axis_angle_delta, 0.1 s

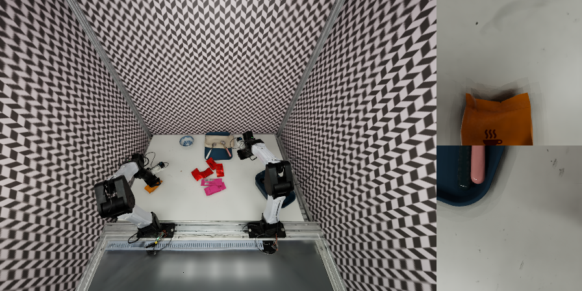R 433 -208 111, 34 16 -93, 39 -92 -2, 16. L 281 376 58, 14 -15 -98, -68 -73 1, 77. Camera -112 -53 899, 63 1 -78, 0 -100 -1

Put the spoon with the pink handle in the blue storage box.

right position: 2.4 1.6 0.1; rotation: -0.31 -0.16 -0.94 3.1; gripper: 1.7
left position: 0.0 0.0 0.0; gripper: 7.8
